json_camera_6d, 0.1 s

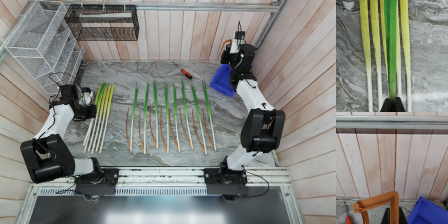R 290 -310 840, -4 -78 62, 100 -2 3, 4. L -384 5 905, 8 9 99, 100 -2 -8, 8. Camera 895, 1 -48 -88
{"right": {"position": [0.290, -0.310, 0.840], "rotation": [0.006, -0.624, -0.782, 0.999, -0.025, 0.028], "gripper": 0.004}, "left": {"position": [-0.384, 0.005, 0.905], "rotation": [-0.009, -0.995, 0.095, 0.997, -0.016, -0.080], "gripper": 0.008}}

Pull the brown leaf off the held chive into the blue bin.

{"right": {"position": [0.354, -0.324, 0.873], "rotation": [0.035, -0.718, -0.695, 0.997, 0.068, -0.020], "gripper": 0.002}, "left": {"position": [-0.400, 0.024, 0.939], "rotation": [0.018, -1.000, -0.002, 1.000, 0.018, -0.009], "gripper": 0.006}}
